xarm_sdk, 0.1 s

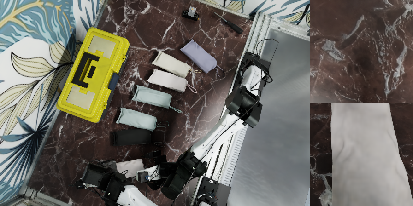R 288 250 80, 70 35 -62, 46 -89 2, 94. L 433 327 70, 32 22 -92, 54 -84 -1, 66. Camera 312 72 909, 4 -11 -99, -94 -35 0
right.set_servo_cartesian([288.4, 249.6, 79.9, 178.6, -51.8, 28.5])
right.set_gripper_position(850)
left.set_servo_cartesian([432.6, 327.3, 69.9, -179.2, -22.6, 32.2])
left.set_gripper_position(593)

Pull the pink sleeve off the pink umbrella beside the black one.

right.set_servo_cartesian([292.5, 249.2, 72.3, 179.1, -51.2, 28.3])
left.set_servo_cartesian([432.3, 327.3, 69.8, -179.1, -22.6, 32.2])
left.set_gripper_position(228)
